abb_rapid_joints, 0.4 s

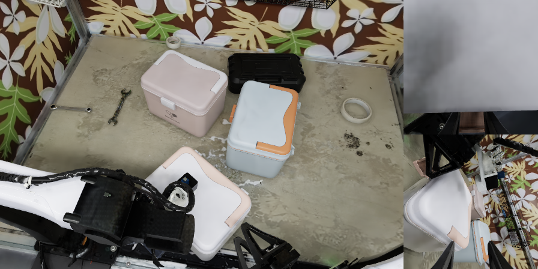R joints 125 51 26 -24 78 -20, 33 -71 197, 72 67 -16, 37 -18 91, 45. L joints -92 68 54 -65 -17 -56, 45 86 139, 28 -18 -94, -57 -82 -1, 30. Camera -104 -12 755, 52 8 -85, 16 -99 0
T_ROB_R: MoveAbsJ [124.7,50.9,25.6,-23.9,78.2,-19.5], vmax, fine, tool0;
T_ROB_R: g_MoveTo 45.3;
T_ROB_L: MoveAbsJ [-91.5,67.8,53.8,-64.9,-16.8,-56.2], vmax, fine, tool0;
T_ROB_L: g_MoveTo 30.1;

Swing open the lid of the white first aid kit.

T_ROB_R: MoveAbsJ [124.7,50.8,25.6,-23.9,78.2,-19.6], vmax, fine, tool0;
T_ROB_R: g_MoveTo 63.9;
T_ROB_L: MoveAbsJ [-89.7,69.6,63.4,-73.1,-15.1,-54.5], vmax, fine, tool0;
T_ROB_L: g_MoveTo 23.2;
